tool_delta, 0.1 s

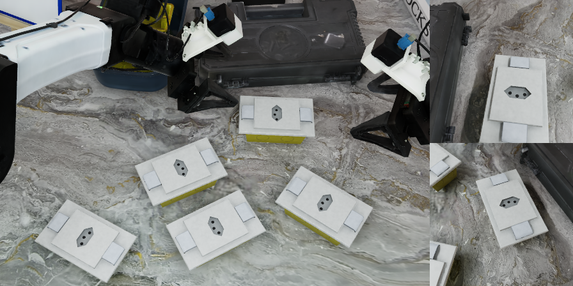R 223 583 429, -69 65 31, 42 1 91, 85. L 24 617 515, 85 53 5, 5 1 -100, 89. Camera 746, 1 84 54, 100 -1 0

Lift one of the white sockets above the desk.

R500500500500500500501 L487511518489503504501
